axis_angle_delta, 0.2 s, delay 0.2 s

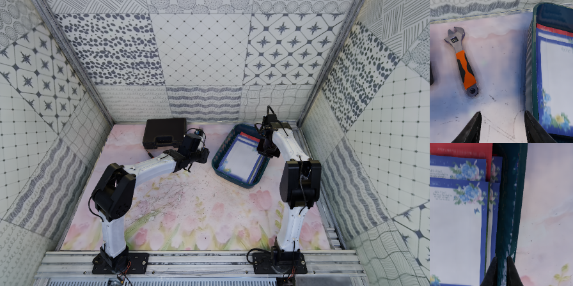R 437 -310 104, 19 -10 -98, -41 -91 1, 12. L 454 1 108, 65 -34 -67, -34 -93 14, 46. Camera -110 -59 890, 62 0 -78, 0 -100 0

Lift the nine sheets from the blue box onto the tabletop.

right position: -1.0 -0.1 -0.6; rotation: 0.17 0.93 -0.32 10.6; gripper: 0.0
left position: 0.4 -4.2 -0.6; rotation: -0.30 0.63 -0.72 4.8; gripper: 4.0
